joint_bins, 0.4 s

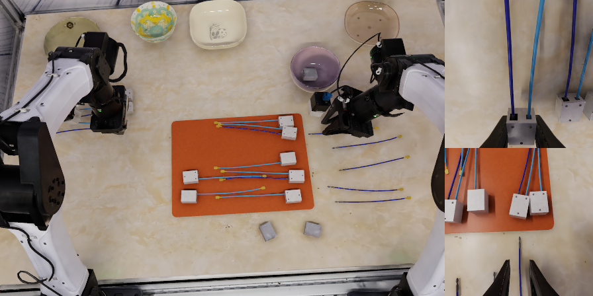R joints 3 120 84 -56 -35 -89, 380 -190 42, -3 56 -83, 100 3 -1, 23. L joints -3 119 88 -61 0 -96, 386 282 40, 0 0 -100, 100 3 0, 24. Camera 6 12 853, 37 4 -93, 1 -100 -4

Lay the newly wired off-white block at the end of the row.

128 128 128 128 128 128 64 129 137 134 131 128 128 0
